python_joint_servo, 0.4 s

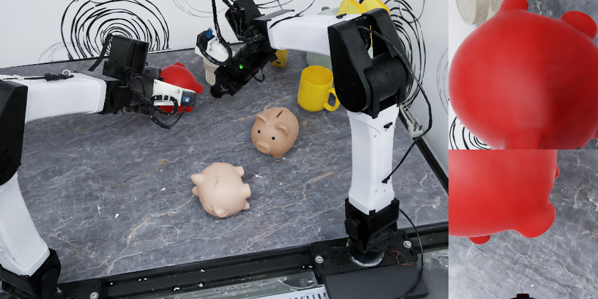R joints 21 109 83 -37 -18 -19, 411 -85 126, 29 46 -84, 73 -68 -12, 1. L joints -33 98 62 -3 -7 87, 413 58 151, 71 -33 -62, -56 27 -78, 19. Camera -322 25 780, 64 -11 -76, -17 -99 0
right.servo_j([0.374, 1.908, 1.456, -0.644, -0.322, -0.337])
right.gripper.move(0.001)
left.servo_j([-0.576, 1.711, 1.084, -0.050, -0.131, 1.511])
left.gripper.move(0.019)

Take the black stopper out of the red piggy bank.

right.servo_j([0.485, 2.375, 2.010, -0.976, -0.121, 0.231])
right.gripper.move(0.000)
left.servo_j([-0.610, 1.855, 1.271, -0.230, -0.477, 1.896])
left.gripper.move(0.000)
